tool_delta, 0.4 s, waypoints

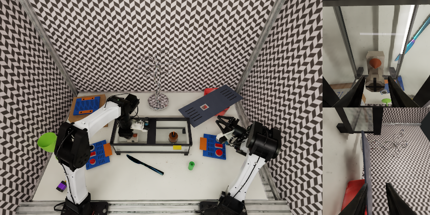R 311 766 533, -77 -1 64, -1 -100 -2, 39. L -174 783 461, 1 100 2, -1 2 -100, 46. Camera 889, 0 78 63, 100 1 0

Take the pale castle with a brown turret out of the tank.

R500500500500500500501 L500498503499500500481
